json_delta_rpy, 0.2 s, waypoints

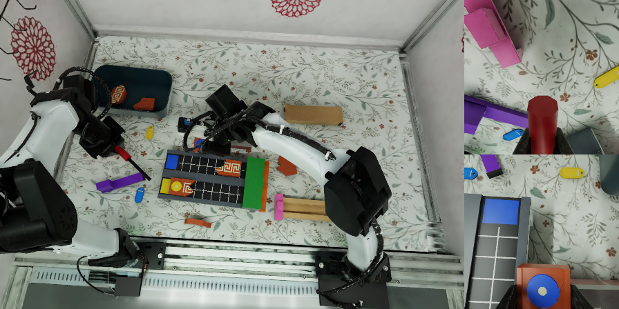R 307 118 90, 1 57 -82, 100 -1 1, 47. L 279 361 85, -1 -11 -99, 77 -63 7, 20. Camera 25 37 800, 34 0 -94, 5 -100 2

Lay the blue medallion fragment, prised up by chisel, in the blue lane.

{"right": {"position": {"x": -11.7, "y": 22.3, "z": 17.8}, "rotation": {"roll": 1.5, "pitch": -3.1, "yaw": -2.3}, "grip": 0.32}, "left": {"position": {"x": -7.7, "y": 33.0, "z": 3.2}, "rotation": {"roll": 0.6, "pitch": -1.6, "yaw": -11.8}, "grip": 0.04}}
